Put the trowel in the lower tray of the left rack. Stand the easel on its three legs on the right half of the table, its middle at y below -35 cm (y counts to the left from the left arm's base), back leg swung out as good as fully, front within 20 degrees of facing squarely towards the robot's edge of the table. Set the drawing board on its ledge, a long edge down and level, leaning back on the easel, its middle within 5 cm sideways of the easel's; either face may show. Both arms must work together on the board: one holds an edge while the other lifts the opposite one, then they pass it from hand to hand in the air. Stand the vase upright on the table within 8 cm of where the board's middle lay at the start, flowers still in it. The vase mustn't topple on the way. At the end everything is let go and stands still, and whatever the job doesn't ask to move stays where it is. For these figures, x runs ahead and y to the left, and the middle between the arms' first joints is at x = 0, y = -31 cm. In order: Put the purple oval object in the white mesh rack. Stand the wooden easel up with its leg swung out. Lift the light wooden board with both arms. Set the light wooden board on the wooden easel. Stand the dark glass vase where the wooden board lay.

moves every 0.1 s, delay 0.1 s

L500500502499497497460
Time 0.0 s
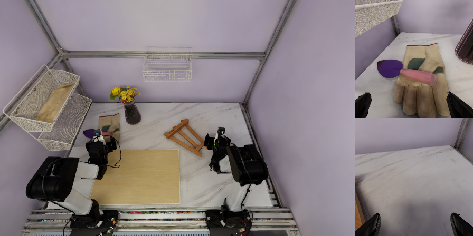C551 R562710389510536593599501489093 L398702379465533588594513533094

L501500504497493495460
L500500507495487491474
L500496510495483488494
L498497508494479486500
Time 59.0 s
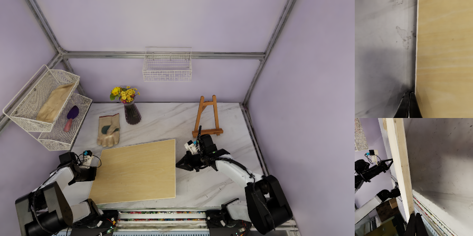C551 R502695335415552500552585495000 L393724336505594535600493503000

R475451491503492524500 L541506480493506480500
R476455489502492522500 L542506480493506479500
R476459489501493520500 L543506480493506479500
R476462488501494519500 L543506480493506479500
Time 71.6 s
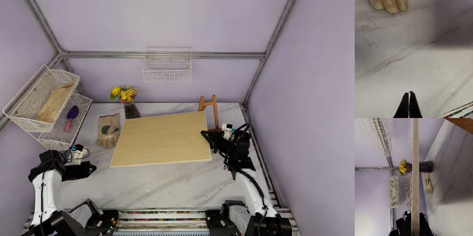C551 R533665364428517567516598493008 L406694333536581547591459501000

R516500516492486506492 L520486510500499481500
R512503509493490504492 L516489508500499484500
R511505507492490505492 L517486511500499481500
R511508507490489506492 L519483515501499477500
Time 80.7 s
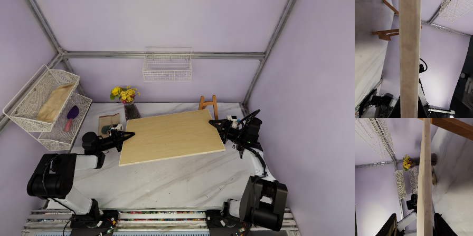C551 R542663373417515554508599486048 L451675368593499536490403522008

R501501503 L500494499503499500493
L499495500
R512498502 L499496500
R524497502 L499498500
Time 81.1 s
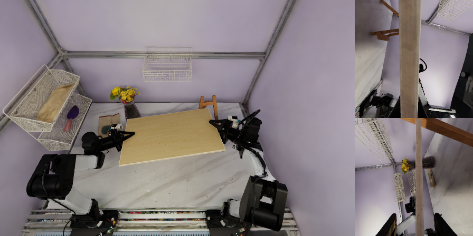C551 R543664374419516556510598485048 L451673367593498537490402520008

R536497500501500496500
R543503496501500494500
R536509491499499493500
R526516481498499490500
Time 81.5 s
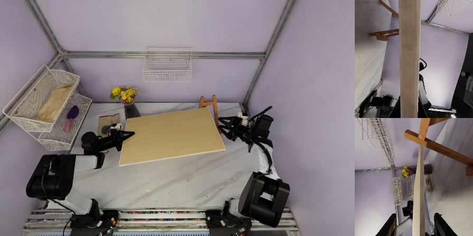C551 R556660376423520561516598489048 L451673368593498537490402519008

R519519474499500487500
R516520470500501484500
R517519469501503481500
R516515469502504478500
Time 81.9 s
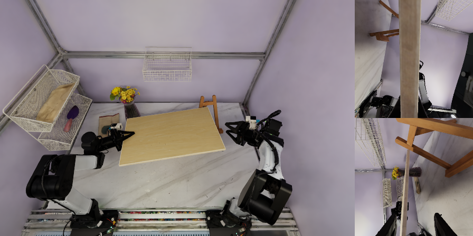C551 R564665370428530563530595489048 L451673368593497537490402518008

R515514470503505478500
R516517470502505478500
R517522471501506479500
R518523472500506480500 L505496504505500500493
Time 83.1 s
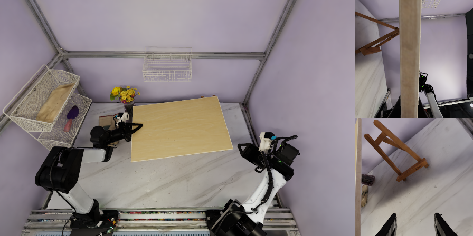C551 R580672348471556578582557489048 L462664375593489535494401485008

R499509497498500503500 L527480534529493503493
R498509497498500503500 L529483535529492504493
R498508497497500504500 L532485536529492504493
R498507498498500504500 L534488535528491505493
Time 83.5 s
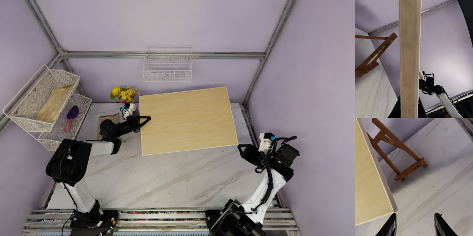C551 R580673348472557577582556490048 L472658383593483532498409458008

R499504499499500503500 L536491535526491506493
R499503500 L525495528519492504493
L525495528519493505493
L529495528520493505493
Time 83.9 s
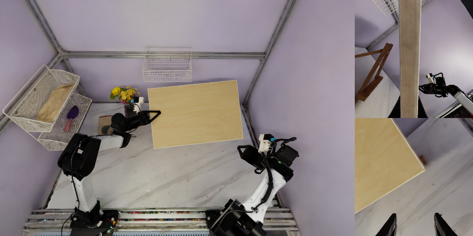C551 R580675347471557577581557488049 L483655389593481530504422438008

R498499501 L524495525517494504493
R499499501 L529495524519494504493
R499499500 L533495523521496505493
L527495521518496504493
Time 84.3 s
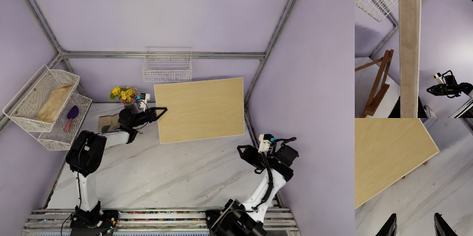C551 R580675347470557577581558489049 L491654394594480529509434426008

L526500523517496504493
L522504524516496504493
L523505527516496504493
L519506523514497503493
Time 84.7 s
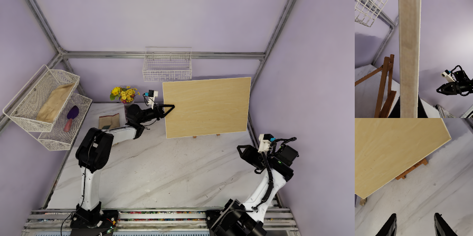C551 R580674347470557577581558489049 L500654399595481526512446416008

L513507519511497502493
L508506516509498501493
L505504514507498500493
L504502513507498499493
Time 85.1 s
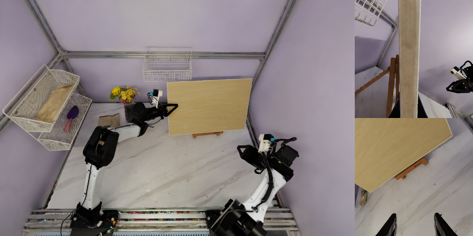C551 R580674347470557577581558489049 L503658403595482526514452413008

L503501512507499499493
L503501512507499499493
L503501511507499499493
L503500509506499499493
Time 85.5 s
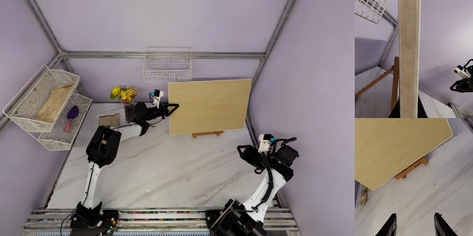C551 R580675347470557577581558489049 L504661405595483526515454413008

L502498507506499498493
L502496506505500498493
L501495505506500498493
L501494505506500498493
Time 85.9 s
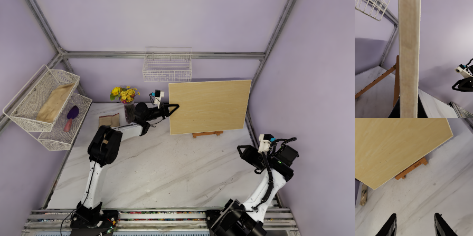C551 R580675347470557577581558489049 L505662406595483526516454413008

L501493504506500498493
L501493504506500498493
L500494503505499498493
L499495501504499499493
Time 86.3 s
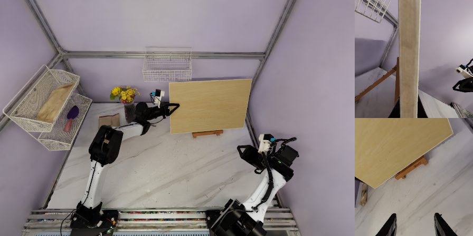C551 R580675347470557577581558489049 L505662407595482525515456412008

L499496500503500499493
L499497500
L499498500
hold
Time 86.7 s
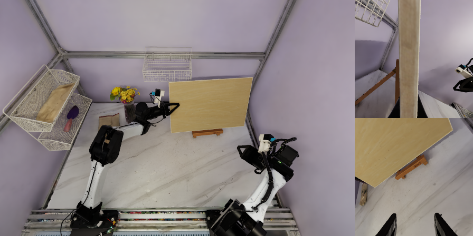C551 R580675347470557577581558489049 L505660407595480525515458410008

hold
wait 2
L499506503500499500493
L498511506501499499493
L498516506
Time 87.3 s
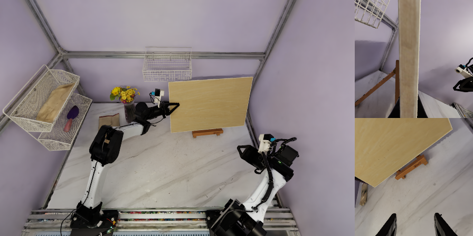C551 R580675347470557577581558489049 L505661407595480525515459410008

L498517505501499499493
L498513503
L499508499
L500505497
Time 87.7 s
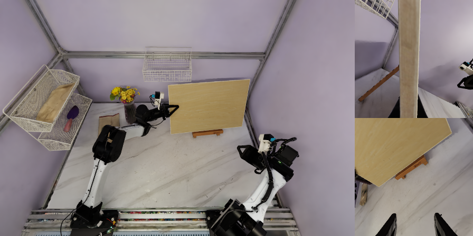C551 R580675347470557577581558489049 L505666409595480525515459410008

L500506496
L500507497
L501512497
L501515497
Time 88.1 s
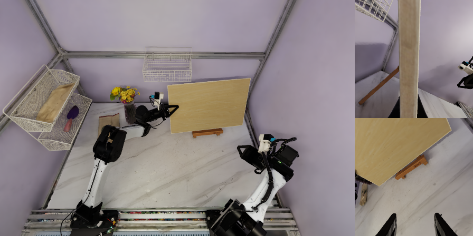C551 R580675347470557577581558489049 L504666409594477525515462409008

L501515497
L501514497497500500493
L501513497497500500493
L502512497497500501493
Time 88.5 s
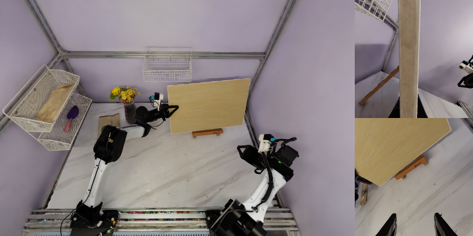C551 R580675347470557577581558489049 L504667408594476524515463408008

L502513498496500501493
L502512498496500501493
L502510498496500501493
L501507499
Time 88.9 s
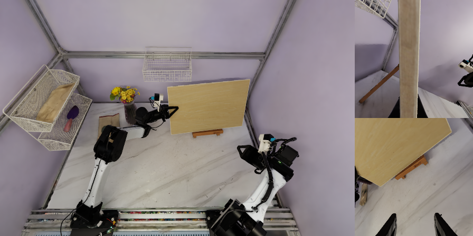C551 R580675347470557577581558489049 L504668408594477525515462409008

L501503500
L500502501
L500502501
hold
hold
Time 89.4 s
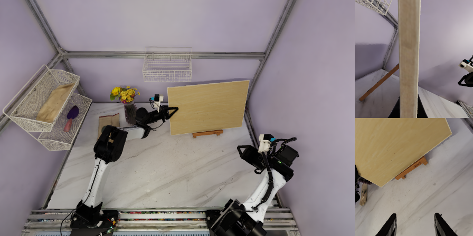C551 R580675347470557577581558489049 L504669408594477525515461409008

hold
hold
hold
L501501500499500500540
L501501500499500500540
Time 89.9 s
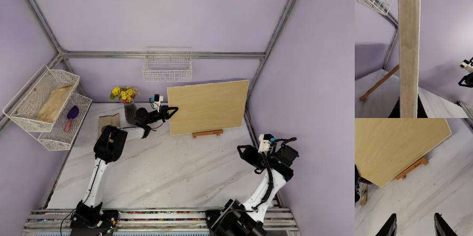C551 R580674347470557577581558489049 L504669408594477526515461409008

L501503500499500501540
L502507500497501502540
L503509500497502503540
L503508500497502503521
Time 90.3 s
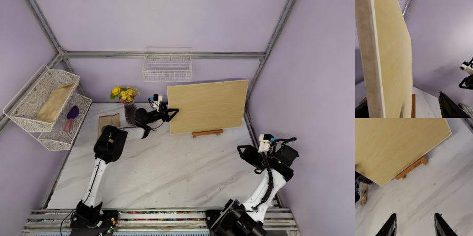C551 R580674347470557577581558489049 L503668408593475527516463409081

L502508500497502503500
L502506499498501502500
L502504499
L501502499
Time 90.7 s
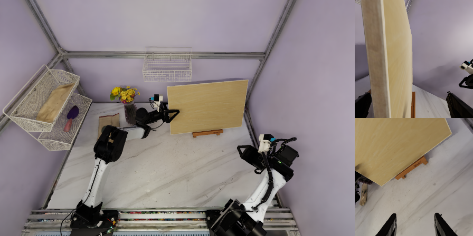C551 R580674347470557577581558489049 L504669409594477527516460410093

hold
hold
hold
hold
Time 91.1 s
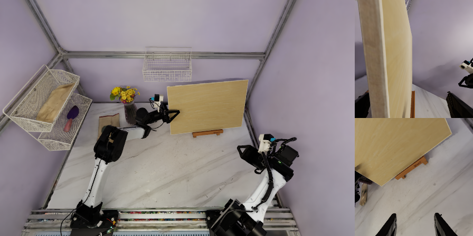C551 R580674347470557577581558489049 L504669408594477526516460410093

L487500498
L474500496
L462500494501497501500
L451489496503494501500
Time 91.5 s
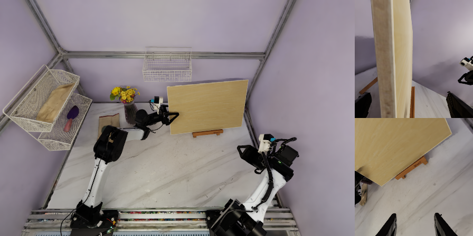C551 R580674347470557577581558489049 L502675407595481526516457411093

L449479496506492500500
L451477496509489502500
L454483495509487504500
L463488496508488504500
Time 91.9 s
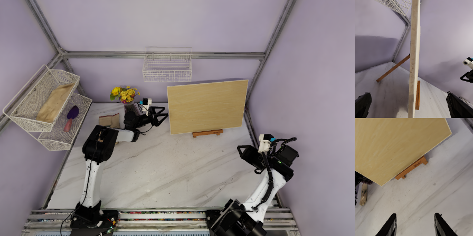C551 R580674347470557577581558489049 L486675406592484535525457413093

L463492500508484505500
L460496504507480507500
L455500505506477509500
L451499507506475509500
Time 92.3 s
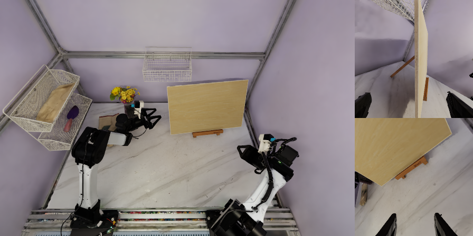C551 R580674347470557577581558489049 L475676404588489546540463416093

L450499509506474510500
L450502508506474510500
L450503508505474510500
L449504507505474510500
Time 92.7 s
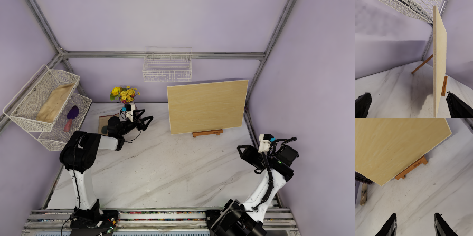C551 R580674347470557577581558489049 L462677404576495565561471426093

L448503507505474511500
L447502507505474511500
L447501507505474511500
L449500506505475510500
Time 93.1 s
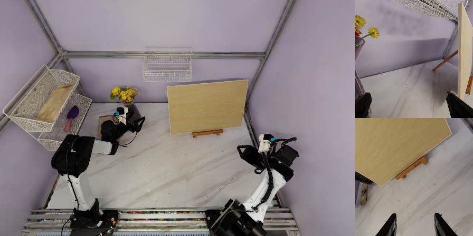C551 R580674347470557577581558489049 L450681405562501579577479440093

L462499505504481508500
L466497504504483507500
L469496503504485506500
L469496502504485505500
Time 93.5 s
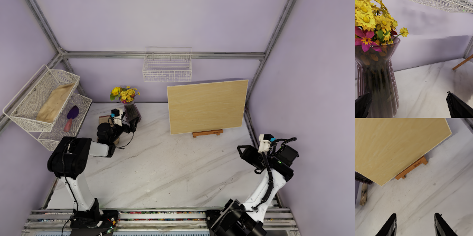C551 R580674347470557577581558489049 L438683406544504590589489456093

L471495502504487505500
L478492502505489503500
L481490502505491503500
L482489501505492502500
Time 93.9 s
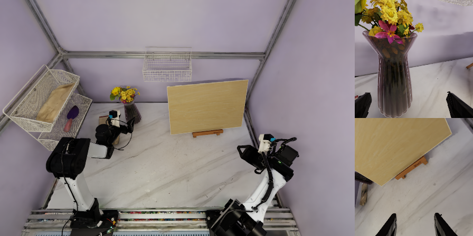C551 R580674347470557577581558489049 L432685406535507593593493465093

L482489501505492502500
L482489500505492502500
L482488500506492502500
L484487500506493502500
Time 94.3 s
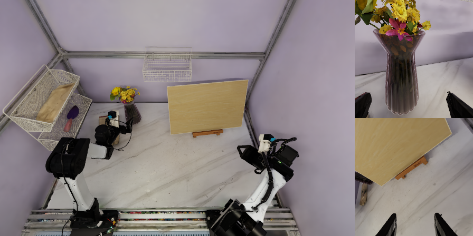C551 R580674347470557577581558489049 L429687406530508595595496470093

L486486501506494501500
L489486501505496500500
L491487500505497500500
L492487500505497500500
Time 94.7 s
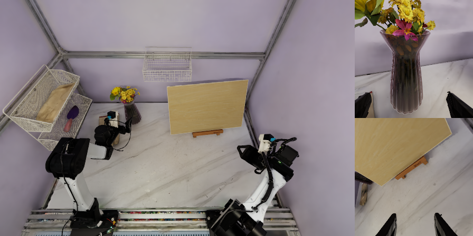C551 R580674347470557577581558489049 L427686406527507596596498473093

L493487500505497499500
L493487500505497499500
L494488500504498499500
L495491500503498499500
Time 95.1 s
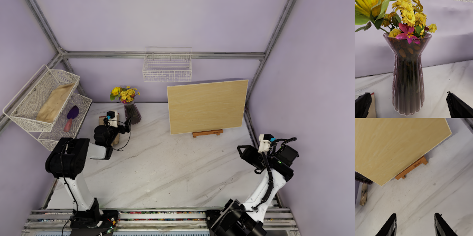C551 R580674347470557577581558489049 L426685406526505597597499474093

L498494500
hold
hold
L501502499
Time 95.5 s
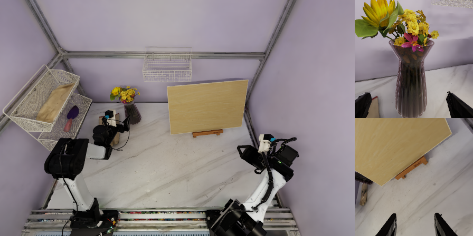C551 R580674347470557577581558489049 L425683406524502597597500476093

L501502499
L501502500
hold
hold
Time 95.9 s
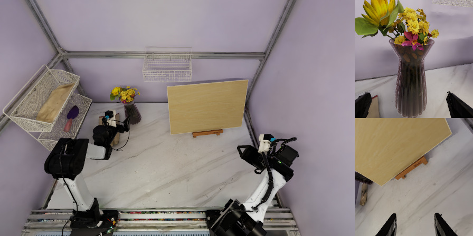C551 R580674347470557577581558489049 L425683406524503597597499476093

L503500509
L506499518
L509498532
L510503541
L510515534495500501500
L508521529493500501500
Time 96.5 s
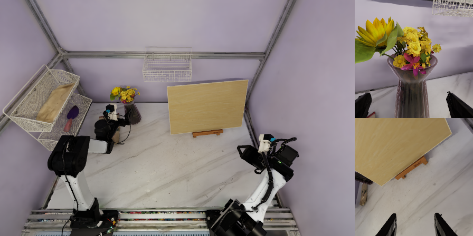C551 R580674347470557577581558489049 L427677415524497597597500476093

L507522526493500501500
L507519527494500501500
L507518524495500501500
L506519518495500501500
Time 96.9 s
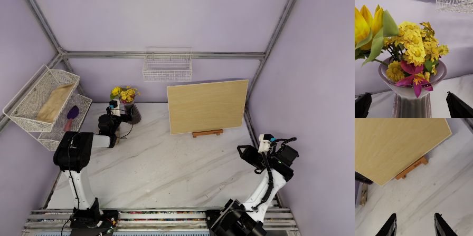C551 R580674347470557577581558489049 L428678421524498597597500476093

L505519516495500501500
L505518514495500501500
L505517515495500501500
L506516515496501501500
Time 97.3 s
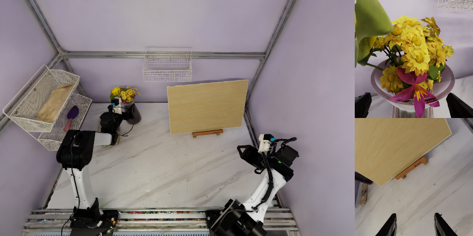C551 R580674347470557577581558489049 L429679426523499597597500477093

L506517515496501501500
L505518514495500501500
L505519511495500501500
L504518508495500501500
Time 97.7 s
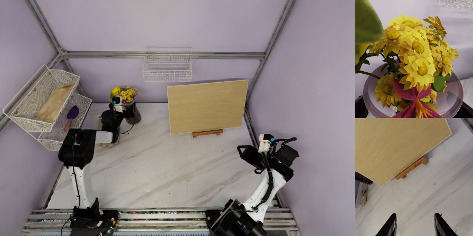C551 R580674347470557577581558489049 L430679428524499597597500476093

L504518507496501501500
L503518506496501501500
L503517506496501501500
L503516506496501501500
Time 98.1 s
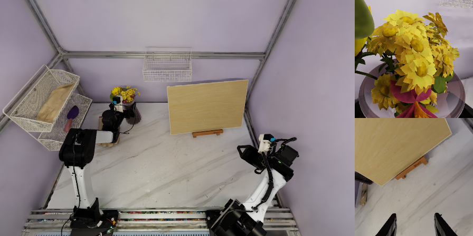C551 R580674347470557577581558489049 L430679429523500597597500477093

L503514504496501501500
L503509502
L502503501
hold
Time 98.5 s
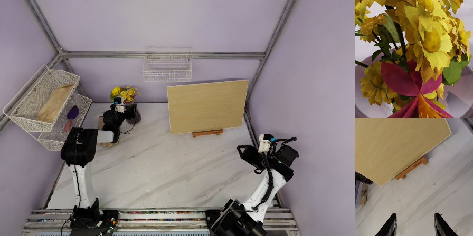C551 R580674347470557577581558489049 L430683430524504597597499476093

hold
hold
hold
hold
L500501500501500500460
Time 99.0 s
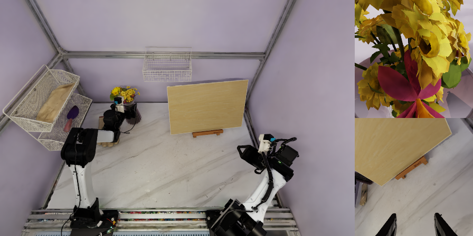C551 R580674347470557577581558489049 L430683430524503597597499476093

L500501500501500500460
L500500500501500500474
L499500500500499500485
L499500500500499499485
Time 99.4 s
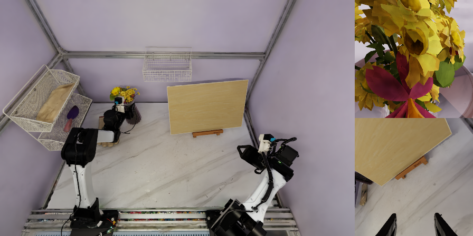C551 R580674347470557577581558489049 L431683430525503597597500475063

L499500500500499499485
hold
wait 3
L499493499
L499486499
